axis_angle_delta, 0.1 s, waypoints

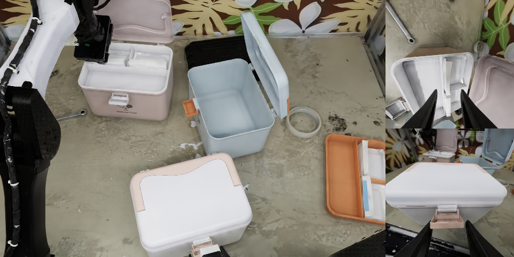R 52 -17 111, 92 19 -34, 21 -98 3, 59. L 515 210 174, 35 -4 -93, 93 -12 36, 42. Camera -98 16 789, 54 -2 -84, -3 -100 0

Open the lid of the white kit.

right position: 0.1 0.2 0.8; rotation: 0.51 -0.73 0.46 1.5; gripper: 5.9
left position: -0.1 0.0 -0.1; rotation: -0.57 -0.30 -0.77 0.6; gripper: 4.2
